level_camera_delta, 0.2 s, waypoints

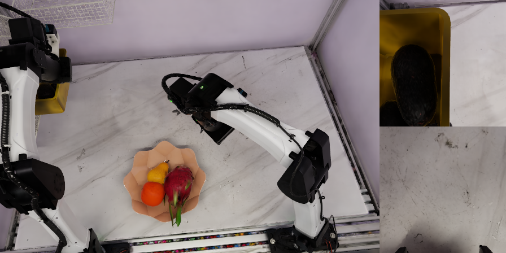R 74 693 356, 24 94 24, 66 2 -75, 58. L -379 603 488, -15 84 52, 99 13 8, 3. Camera 869, -1 89 46, 100 1 0

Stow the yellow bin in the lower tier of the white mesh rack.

R500500500500500500501 L495489502506501501497
